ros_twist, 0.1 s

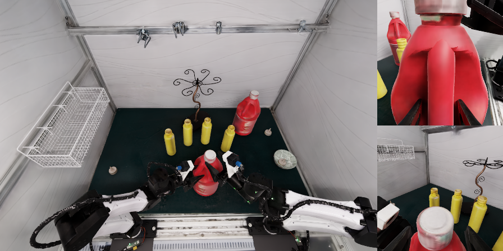R 186 -44 292, 78 63 -2, 63 -78 1, 69. L 184 11 187, 36 -93 -6, -93 -36 0, 45. Camera -134 61 880, 64 -1 -76, -2 -100 0

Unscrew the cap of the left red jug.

right_twist: {linear: {x: 0.034, y: 0.021, z: -0.034}, angular: {x: -0.08, y: 0.03, z: -0.06}}
right_gripper: {position: 0.068}
left_twist: {linear: {x: 0.001, y: 0.006, z: 0.016}, angular: {x: -0.01, y: -0.03, z: 0.09}}
left_gripper: {position: 0.046}
